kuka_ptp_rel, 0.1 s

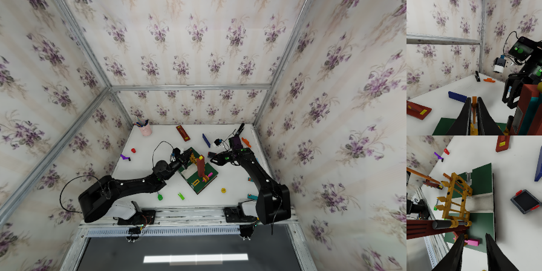R joints 10 77 57 -43 -40 -13, 278 -145 167, 24 70 -68, 61 -65 -46, 30. L joints -48 82 30 59 -4 0, 289 -4 250, 71 -70 11, -70 -71 1, 8. Camera -128 -71 883, 65 -1 -76, -2 -100 0

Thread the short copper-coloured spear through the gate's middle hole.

R: GRIP(30.4)
L: PTP_REL {A1 0.10, A2 0.37, A3 -0.63, A4 1.07, A5 0.21, A6 0.14}
L: GRIP(0.0)
